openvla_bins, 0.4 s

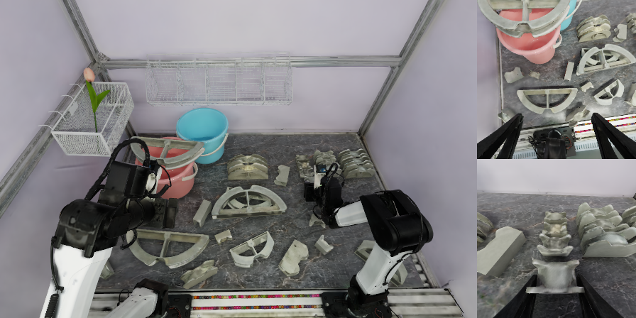R 300 98 986, -5 -38 92, 100 -5 4, 53. L -208 125 620, 6 10 99, 99 10 -7, 92. Camera 864, 0 -64 -77

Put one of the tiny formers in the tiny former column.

128 133 134 125 128 128 34 128 128 128 128 128 128 255
